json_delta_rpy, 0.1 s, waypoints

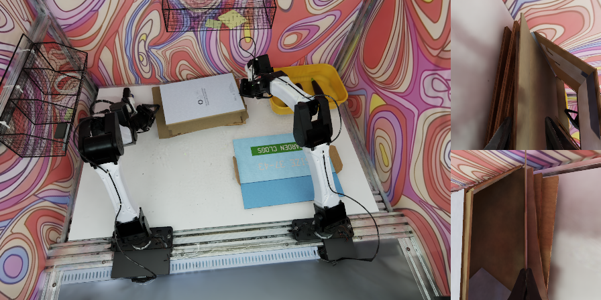R 576 -75 83, 48 45 -75, 16 -89 -44, 2. L 516 290 62, 78 -53 -33, 12 -40 91, 33. Camera -189 39 918, 50 -3 -87, -6 -100 0

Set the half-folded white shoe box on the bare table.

{"right": {"position": {"x": 0.0, "y": 0.0, "z": 0.2}, "rotation": {"roll": -0.2, "pitch": 0.1, "yaw": 0.1}, "grip": 0.00}, "left": {"position": {"x": 4.1, "y": -3.6, "z": -1.8}, "rotation": {"roll": -0.7, "pitch": 0.6, "yaw": 0.5}, "grip": 0.38}}
